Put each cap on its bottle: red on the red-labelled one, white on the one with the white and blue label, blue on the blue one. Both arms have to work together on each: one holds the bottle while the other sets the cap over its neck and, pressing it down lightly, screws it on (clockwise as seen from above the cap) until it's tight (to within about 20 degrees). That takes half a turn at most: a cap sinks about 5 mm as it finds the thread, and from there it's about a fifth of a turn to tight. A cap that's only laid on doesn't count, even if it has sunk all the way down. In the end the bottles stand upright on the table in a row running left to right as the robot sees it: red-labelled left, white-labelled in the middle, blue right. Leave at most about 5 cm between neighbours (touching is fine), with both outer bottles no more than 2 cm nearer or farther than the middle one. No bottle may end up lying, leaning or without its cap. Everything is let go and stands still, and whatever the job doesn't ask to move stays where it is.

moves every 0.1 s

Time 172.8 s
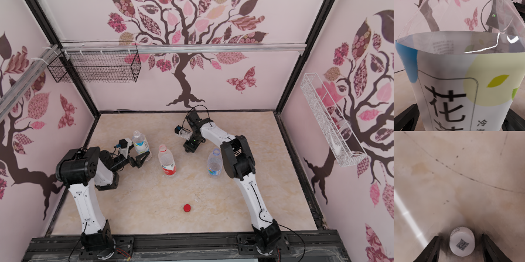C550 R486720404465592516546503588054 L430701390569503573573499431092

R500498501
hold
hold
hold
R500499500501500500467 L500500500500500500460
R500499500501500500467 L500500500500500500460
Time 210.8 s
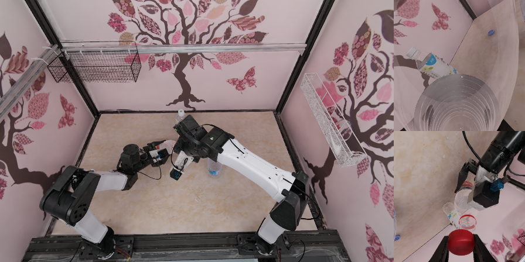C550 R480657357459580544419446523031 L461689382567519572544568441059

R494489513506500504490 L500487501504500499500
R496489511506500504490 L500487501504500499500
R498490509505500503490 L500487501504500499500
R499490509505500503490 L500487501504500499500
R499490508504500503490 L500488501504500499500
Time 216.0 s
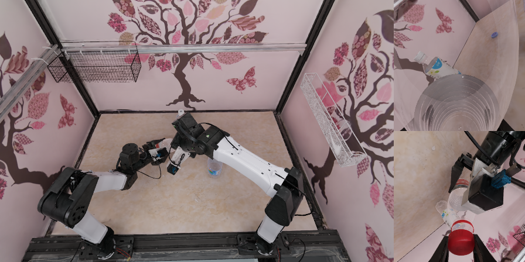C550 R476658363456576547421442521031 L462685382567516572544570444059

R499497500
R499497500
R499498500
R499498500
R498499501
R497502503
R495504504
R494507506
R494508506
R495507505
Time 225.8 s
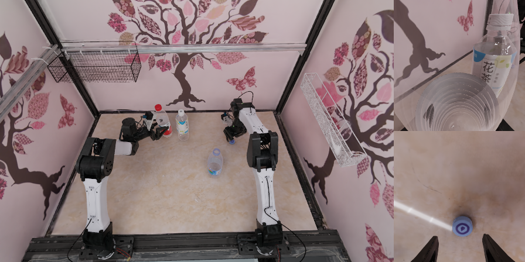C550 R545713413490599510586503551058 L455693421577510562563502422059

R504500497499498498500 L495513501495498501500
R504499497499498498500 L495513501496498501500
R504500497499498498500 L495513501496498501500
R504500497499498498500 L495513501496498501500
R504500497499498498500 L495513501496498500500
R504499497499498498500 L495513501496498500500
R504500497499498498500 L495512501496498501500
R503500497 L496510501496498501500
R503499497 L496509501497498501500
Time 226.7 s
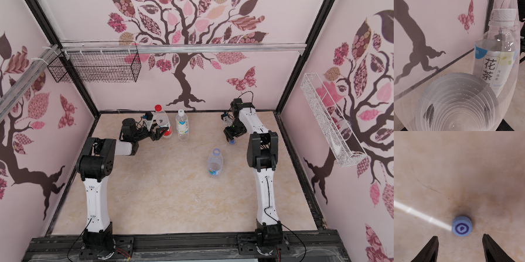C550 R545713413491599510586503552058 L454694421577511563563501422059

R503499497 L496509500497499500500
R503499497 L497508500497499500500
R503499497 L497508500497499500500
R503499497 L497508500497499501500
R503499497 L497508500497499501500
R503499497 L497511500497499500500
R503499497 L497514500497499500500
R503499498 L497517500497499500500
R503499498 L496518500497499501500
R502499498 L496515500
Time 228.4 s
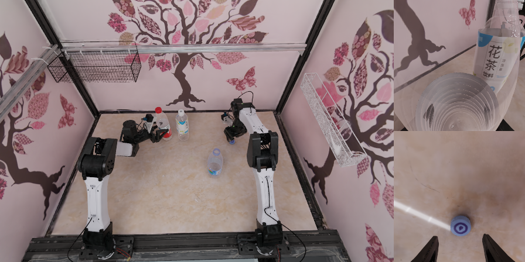C550 R546713413491599510585502552058 L453699421577513563563499423059

L498506500
L499503500
L499502500
L499502500
L499502500
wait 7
L500501500499500500514
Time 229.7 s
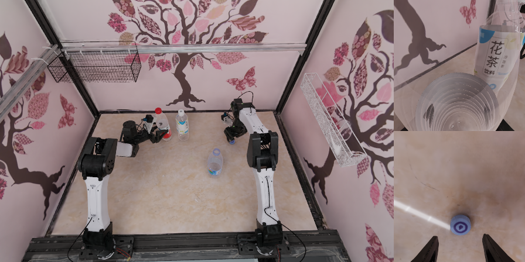C550 R546713413492599510585502553058 L453699421576514563564499423060

hold
L500501500499500500496
L500501500500500500490
L500501500499500500495
hold
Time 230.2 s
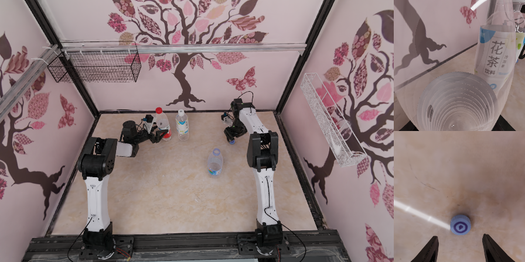C550 R546713413492599510585502553058 L453699421576514563564499423061

hold
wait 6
L501501500500500500525
L501501500500500500525
L501500500500500500514
hold
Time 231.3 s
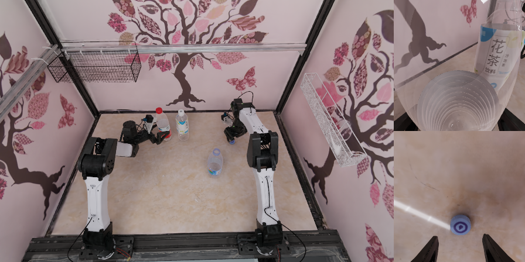C550 R546713413492599510585502553058 L453700421576514563564499423085

hold
hold
L497497493501502499500
L494495487501504498500
L483493476501506498500
L475484470503506498500
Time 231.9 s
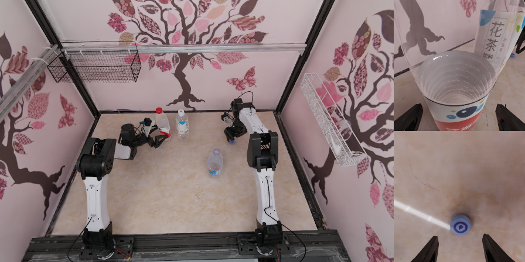C550 R546713413492599510585502553058 L449705416577518561563493423086

L468475461506505498500
L466465456510505499500
L498467451512510498500
L531475449511515498500
L562483448510521497508
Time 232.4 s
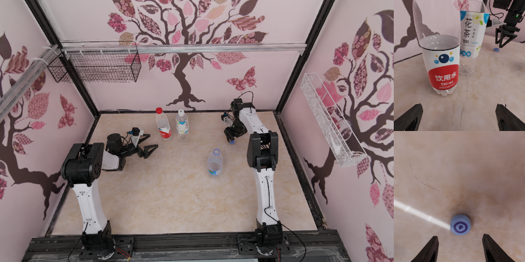C550 R546713413492599510585502553058 L443704399580516558559492420087

L577486448509524496508
L577484452510523495500
L574485455509520494500
L572490456508518494500
L571496455506516494500
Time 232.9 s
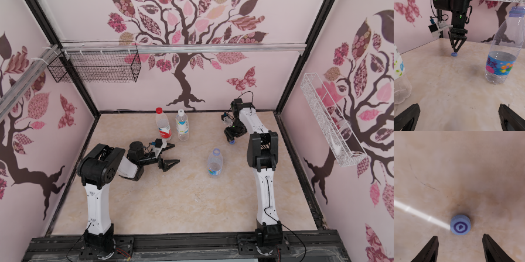C550 R546713413492599510585502553058 L475703380594510532533496406092

L564498458504512495500
L558497462504510495500
L546495470504507495500
L538496477504505495500
L527494486504502495500
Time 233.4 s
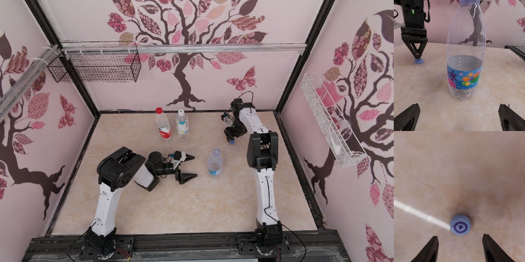C550 R546713413492599510585502553058 L496707364598507517518496402092

L520491492504501495500
L512488498504500495500
L508488501503500496500
L505489501503500497500
L505491501503500497500
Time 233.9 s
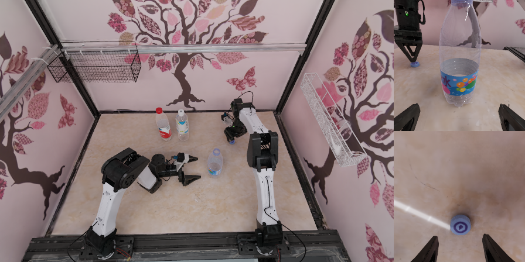C550 R546713413492599510585502553058 L499706363598505517518497402092

L505491500502501497500
L505491500502501497500
L505492499502501498500
L505492499502501498500
L505492499502501498500
L505492499502501498500
L505492499502501498500
L505492499502501498500
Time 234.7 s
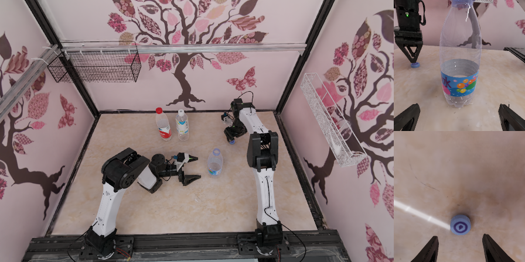C550 R546713413492599510585502553058 L499706363598504518518497402092

L504492499502501498500
L503493500
L501495500
L501495500
L501496500
L501496500
L501496500
L501496500
L501496500
L501496500
L500496501
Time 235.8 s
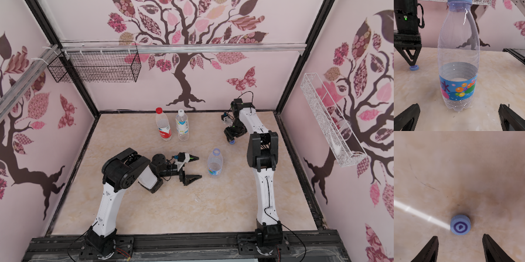C550 R546713413492599510585502553058 L500705363599503517517498401092

L500497501
L500498500
L500498500
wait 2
R500506500 L509501506501497500500
R500512500 L518503511501494500500
R500518500 L529506512500495500500
R500520501 L533514510498496501500
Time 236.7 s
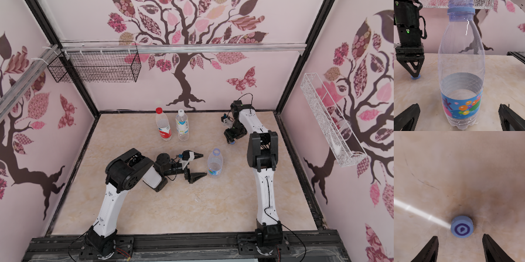C550 R546716412492599508585502553058 L507703365598499519519502402092

R500516503 L532516509496497502500
R500513503 L531515507496498503500
R500509503 L524512506496498503500
R499507502 L519512505496499503500
R499505502 L512514502496500504500
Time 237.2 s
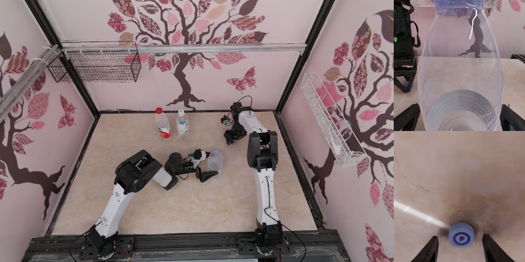C550 R546718412492599509585502553058 L519703367598498519519502402092

R500505501 L509515500496501504500
R500505500 L505515499496501504500
R500505500 L502514500497501503500
R500505500 L500513500497500503500
R500505500 L499512500497500503500
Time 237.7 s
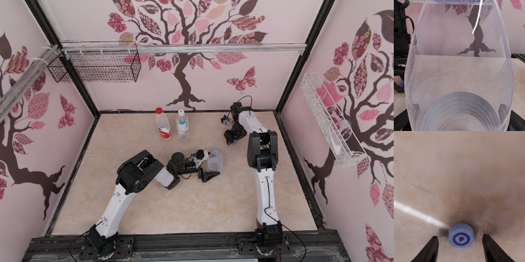C550 R546718413492599509585502553058 L521704367598500518518501402092

R500505500 L499511500497500503500
R500505499 L499511500497500503500
R500505500 L499510500498500502500
R500505500 L499510500498500502500
R500505500 L499509500
R500505500 L499509500
R500505500 L499509500
R499505499 L499509500498500502500
R499505499 L499509500
R500505499 L499509500
R500505499 L499509500
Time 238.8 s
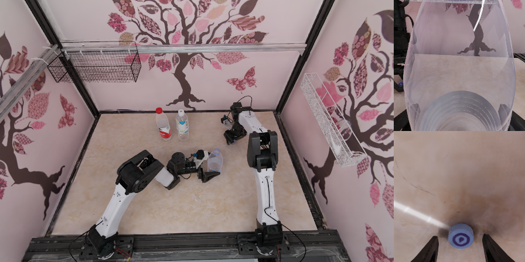C550 R546718413492599510585502553058 L521705367598500518518500402092

R500505499 L499509500
R500504499 L499508500
R500504499 L499505501
R500504499
R500504499
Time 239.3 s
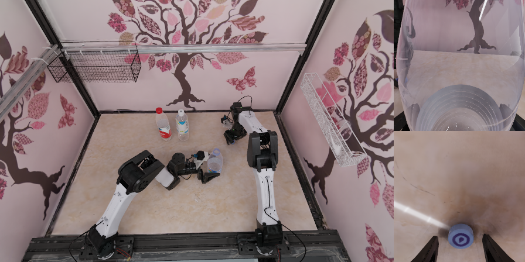C550 R546718413492599510585502553058 L521707367598502518518499402092

R499504499
R500505499
R500504499
R500504499
R500504499
R499502499
R499500499499499500500
R499500500
R499501502
R499502503
R499503502
R500506501
R500508500
R500508500
R499508500
R499508500
R499508499
R499508499
R499508499
R499508499
R500508499
R500508499
R500508499
R499508499
R500508499
R500508499
R499508499
R500508499
R500508499
R499508499
R500508499
R500508499
R499508499
R499508499
R500508499
R499508499
R500508499
R500508499
R500506499
R499503499
R499504499
R499505500
R499506500
R499507500
R499509500
R499510500
R499510499
R499510498
R499511498
R499510498
R499510498
R499510498
R499510498
R499510498
R499510497
R499510497
R499510497
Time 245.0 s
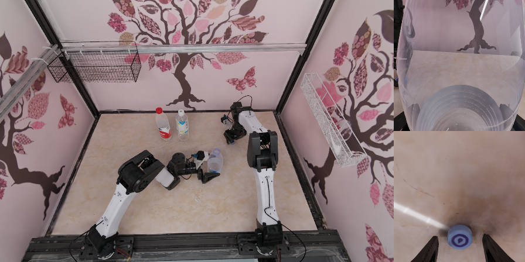C550 R546718413492599511585501553058 L521707367598502518518499402092

R499509498
R499508498
R499508498
R499507498
R499507498
R499507498
R499507498
R499507498
R500506498
R500505499
R499504499
R499504499
R499504499
R499503499
R499503499
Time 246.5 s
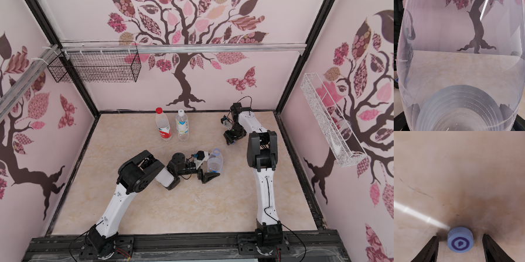C550 R546719413492599510585502553058 L521707367598502518518499402092

R499503499499500500464 L501499499500500500467
R500504499499500500464 L501499500500500500467
R500503499499500500480 L500500500500500500481
R499503499499500500492 L500500500500500500493
R499503499499500500492 L500499500500500500493
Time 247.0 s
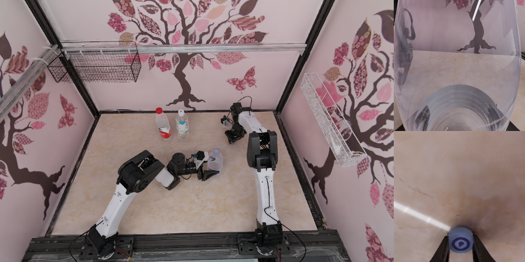C550 R546719413492599510585502553030 L521707367598502518518499402067

R499503499499500500492 L500500500500500500493
R500503499
R500503499
R500492500 L500488500
R499482500 L500477500
R505464501502493502490 L505470512505492499490
R512451500504487504490 L510463524510485497490
R515437490507475505490 L512462534516475497490
R514422482510467506490 L512465539520469498490
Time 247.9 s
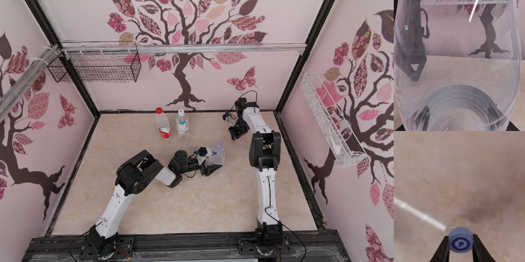C550 R550710414488599511577502564030 L524701373595500531531506405067

R504410472515459506490 L508471539522464501490
R494405465518455506490 L503474541522462503504
R486412458518453505490 L497480540522460505500
R482421455518452504490 L492488539520459507490
R480430451518452503490 L487497535518459510490
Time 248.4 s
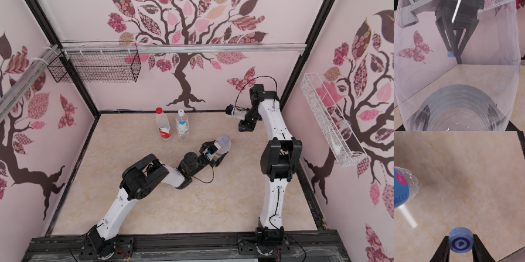C550 R550678403475594522536488593030 L527693386574490567566529431067

R479434448519453502490 L484500531517460512490
R480435447521454503490 L483497525514465511490
R480436446523455504490 L483493521513469510504
R479446450522458505490 L485492515509476507500
R478455453520461505490 L488494511507482505490
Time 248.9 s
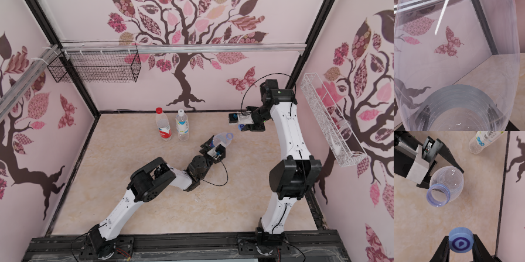C550 R544656386460587528485464592030 L523692394547485587581547464067

R477477467515470504490 L491496506505488503490
R478494479511478504490 L494497503503493502490
R482503490506486504490 L497497500502496501490
R485502498506492503490 L499496499
R487497501506495503490 L500496498
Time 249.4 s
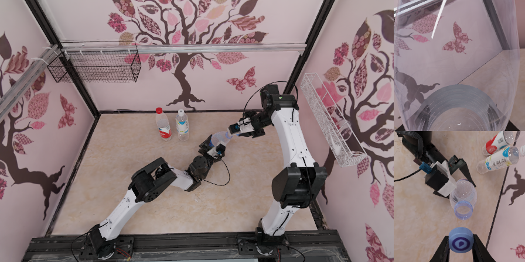C550 R539657380452585524467458584030 L520692395540485590582550472067

R488497501505497503490 L501496498502500499504
R491492499505498503490 L501496498
R492489497504498503490 L501496498501500499490
R493488496504498503490 L502497498
R493487495503498503490 L502497498
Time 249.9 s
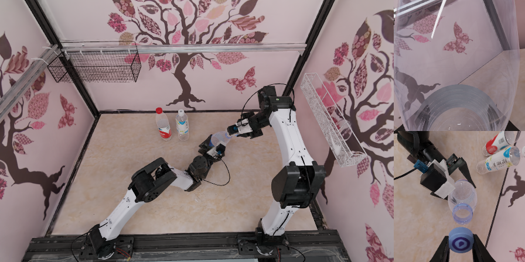C550 R538659381452584525467456583030 L520692395540484590582550472067

R493488494503498503490 L502497498
R493488494503498503490 L502497498
R494488494503498503490 L502497498
R493488494503498503490 L501497498
R494488494503499503490 L501497499
R494488494503499503490 L500497500
R494488494503499503490 L500497500
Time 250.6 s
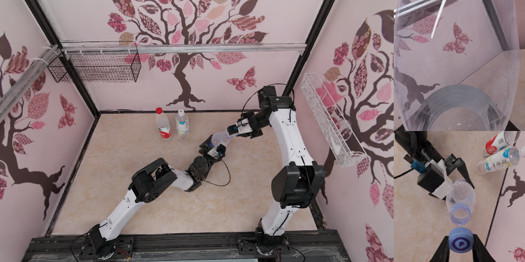C550 R538659381452584525466456583030 L521692395540484590582550472067

R494488494502499503490 L500498500
R494488493502498503490 L500498500
R494489494502499502490
R495490495502499502490
R495490495502499502490
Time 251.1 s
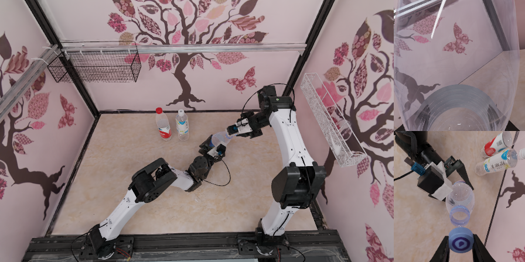C550 R538658381451583525466455583030 L521692395540484590582550472067

R496490495
R496490495
R496491496502499502490
R496490496502499502490
R496490496502499502490
R496491496
R496490496502499502490 L500500500500500500504
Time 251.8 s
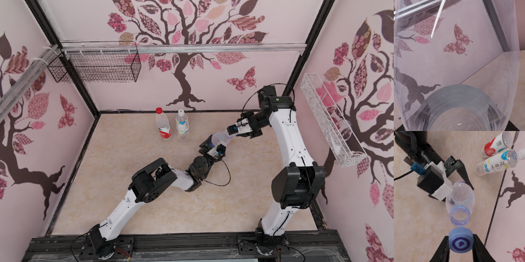C550 R537658381451583525466455583030 L521691395540483590583549473067

R496490496502499502490 L500500500500500500490
R496491496 L500500500500500500493
R492493495502499502490 L500500500500500500493
R488497494502499502490 L500500500500500500493
R486501494
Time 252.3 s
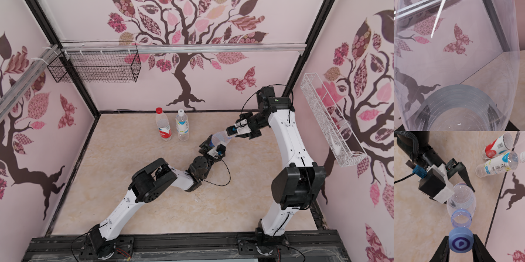C550 R536659380451583524465455582030 L521691395540483590583549473067

R487503497
R491500500502502502490
R494498502502502501490
R496495501502502501490
R498494500
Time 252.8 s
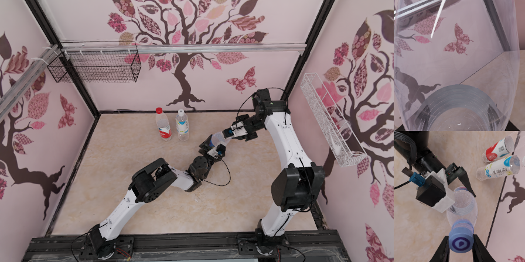C550 R533661380450583525465454582030 L521691395539484590583549473067

R499495498
R499495498
R499495498
R499495498
R499495497
R499495497
R499495497
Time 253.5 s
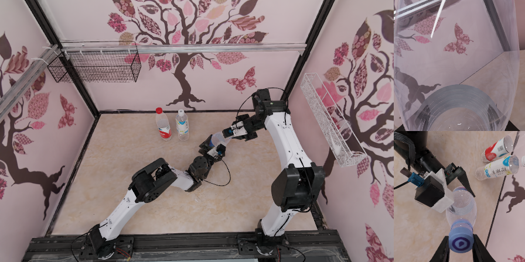C550 R533661380450583525465454582030 L521691395539484590583549473067

R499495498
R499496498
R500496498
R500497498
R500497498
R500497499
R500497499
R500498499
R500498499
R500498499
R500498499
R500498499
R500498499
R500498499
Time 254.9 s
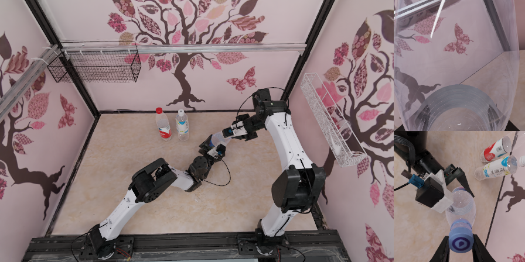C550 R533660380449582526466453582030 L521691395539484590583549473067

hold
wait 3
R499503501
R497506502
R496509504
R496511506
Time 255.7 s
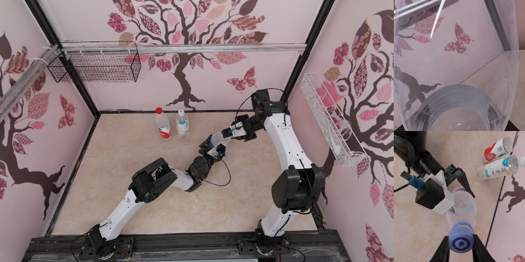C550 R532661380450582526466453582030 L520692395539484591583549473067

R495510506
R494511505
R493509502496506504490 L501498499
R494508502493513507490
R495507501490519510490
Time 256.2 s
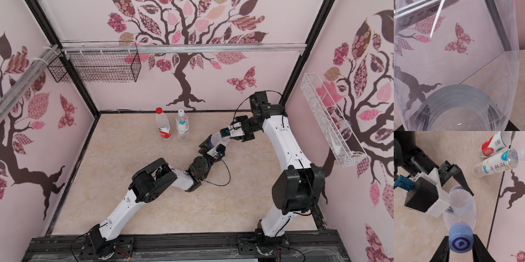C550 R532664382450582530474454585030 L520692395539484591583549474067

R495507501488521511490
R494507501487523512490
R494508501486523513490
R494508501486524513490 L501498499
R493508501486524513490 L501498499
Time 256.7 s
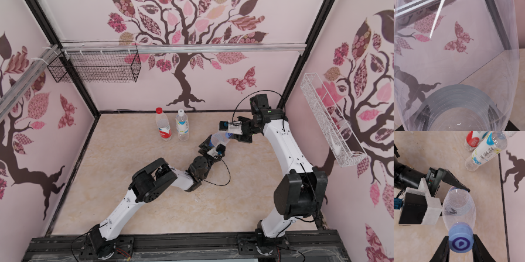C550 R532664382450579535506463593030 L520692395539484591583550473067

R493509501486524513490 L501497499
R493509501486524513490 L501497499
R493508501485524513490 L501496498
R492510501485524513490 L502497498
R493510501485524513490 L501497498
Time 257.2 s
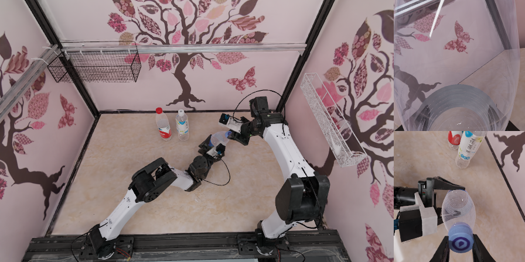C550 R532665382450577540538478590030 L520693396539485591583550473067

R493510501485524513490 L502496498
R493510502485525513490 L502496497
R493511502485525513490 L502496497
R494511502485525513490 L502495497
R494510503485525513490 L503495496
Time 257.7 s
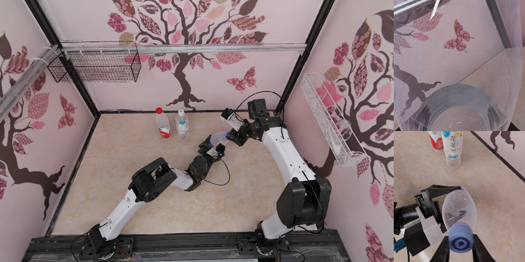C550 R532666382453576544565496576030 L520693396539485591582550473067

R494509503486525513490 L503494496
R494509503486525513490 L503494496
R495509503486525513490 L503493496
R495509503486525512490 L503493496
R495509503487525512490 L503493496
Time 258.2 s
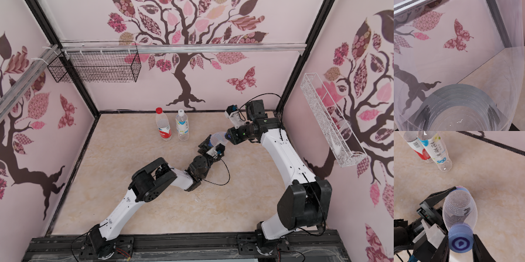C550 R532666381456577547584516552030 L520693396539486591582550473067

R495509504487525512490 L503493496
R496509504487526513490 L503493496
R496509505486526513490 L503493496
R500500500500500500490 L502493496
R500500500500500500490 L501492497503499499490
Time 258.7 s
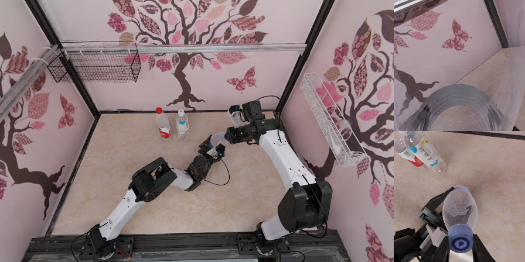C550 R531666380460578548590522537030 L520694396540486591582550471066

L500491497503499499490
R500501502 L500493498502499499504
R499503504 L500495499
R499503504 L500495499
R499503504497507504490 L500495499
R498503504494514507490 L500495499
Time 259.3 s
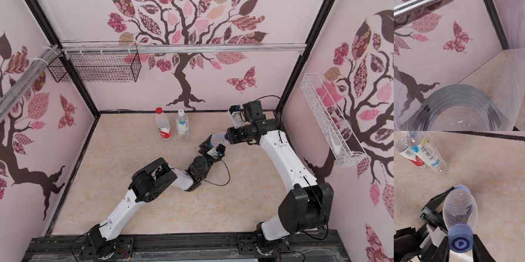C550 R531666379461578548590522538030 L521693395540485590582549472066

R498503504491521510490 L500495499
R500500500500500500490 L499495499
R500500500500500500490 L498495500
L498495500502498500490
R500501502 L497497501
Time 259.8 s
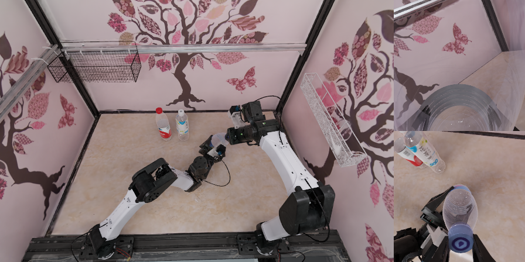C550 R532665378463579549591521535030 L521692395541484590582549471066

R499502503 L497498502501498501504
R499503503 L497498502
R499502503 L497498502
R499503503499501501529 L497499502
R499503504499501501529 L497499502
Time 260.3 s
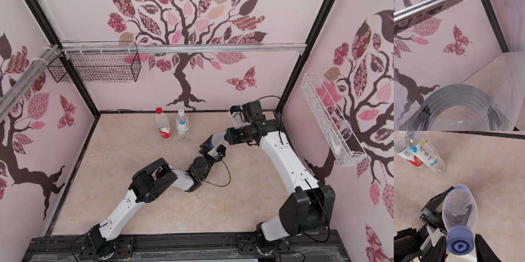C550 R532665378463579549591522535048 L522691394541482589582549472066

R500503504500500501519 L497501503
R499503504 L494505507497497502500
R499503504 L492508511497497502500
R499502504 L493508509496497502500
R503492500 L493508509496497502500
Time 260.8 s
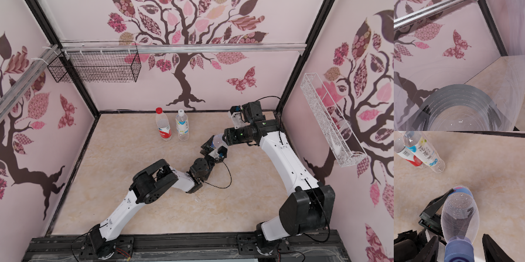C550 R532665378463579549591522534057 L523690392542480589583549472066

R506483496 L493508509496497502500
R510473492 L493508509496497502500
R512462490 L493508509497497502500
R515461484503499500500 L489508518494494498500
R515466478 L485509528491490493500
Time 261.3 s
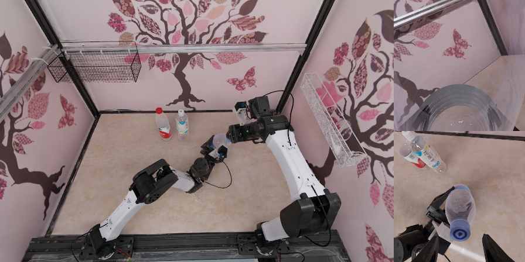C550 R535657375463579549592523533057 L523690393541481589582549472066

R518478462 L476511544485484487500
R519487451500497500500 L468519556480479482500
R517495448500497500500 L460530563475476480500
R514502452499496499500 L456541565472474478500
R508506468499496499500 L455552560471475479490
